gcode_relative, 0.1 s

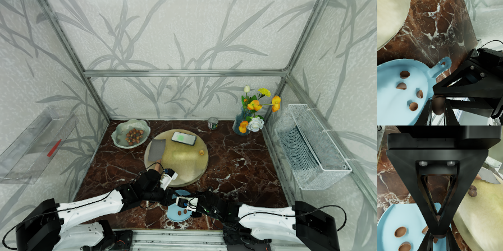R 136 -34 107, 44 76 -47, 88 -26 40, 18. L 137 -9 118, 3 -80 -60, -47 -54 70, 15. Camera -112 -62 888, 67 -1 -75, -3 -100 -2

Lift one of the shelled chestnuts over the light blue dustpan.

T1 G91 G1 X0.3 Y0.2 Z0.6 A0.0 B0.0 C0.0 S4.7
T2 G91 G1 X0.0 Y0.0 Z0.0 A0.0 B0.0 C0.0 S0.0
